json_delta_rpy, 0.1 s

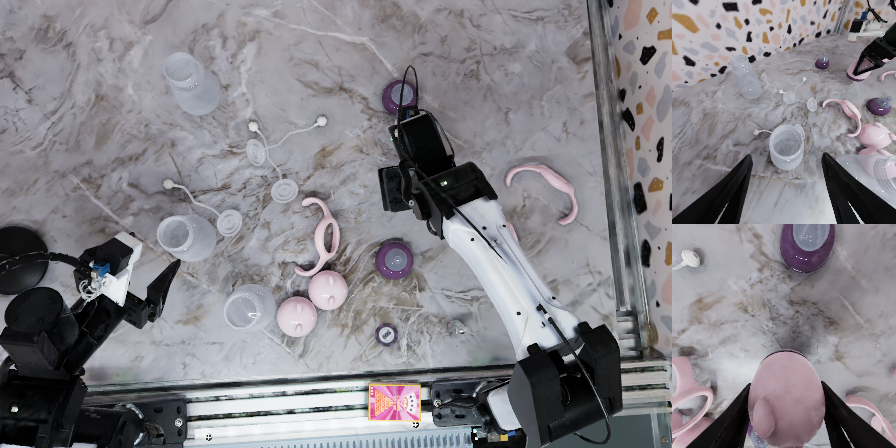R 371 -185 78, 24 4 -97, 13 -99 -1, 66. L 271 203 182, 70 -46 -54, -55 -83 -1, 70. Camera 221 -45 943, 10 -2 -99, -6 -100 1

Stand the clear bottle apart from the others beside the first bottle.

{"right": {"grip": 0.59}, "left": {"grip": 0.75}}
